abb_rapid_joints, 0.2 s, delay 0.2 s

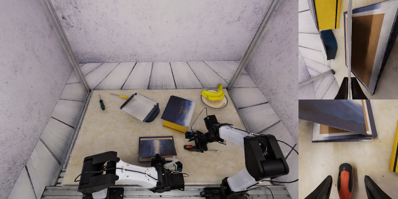R joints 7 91 44 -36 -38 -77, 251 -168 40, 3 62 -78, 100 -5 0, 55. L joints -86 97 53 -42 -58 4, 166 29 89, 85 2 -52, -52 -2 -85, 4. Camera -130 58 880, 66 1 -75, 0 -100 -2
T_ROB_R: MoveAbsJ [7.4,90.8,44.3,-36.2,-38.1,-77.0], vmax, fine, tool0;
T_ROB_R: g_MoveTo 54.5;
T_ROB_L: MoveAbsJ [-85.6,97.4,53.3,-42.0,-58.2,4.2], vmax, fine, tool0;
T_ROB_L: g_MoveTo 3.6;

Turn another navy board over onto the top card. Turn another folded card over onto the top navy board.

T_ROB_R: MoveAbsJ [9.1,92.4,42.0,-31.5,-37.1,-74.4], vmax, fine, tool0;
T_ROB_R: g_MoveTo 42.1;
T_ROB_L: MoveAbsJ [-83.9,104.9,50.0,-29.2,-56.5,6.4], vmax, fine, tool0;
T_ROB_L: g_MoveTo 14.2;
